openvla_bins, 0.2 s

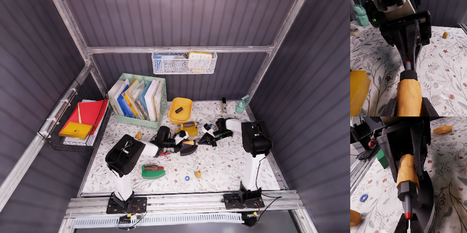R 154 162 890, -92 38 11, -13 -56 82, 1. L 81 165 878, 94 7 33, 17 76 -63, 28. Camera 883, 0 -63 -78

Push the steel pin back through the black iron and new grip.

127 128 128 129 128 127 5 128 127 127 127 126 128 51
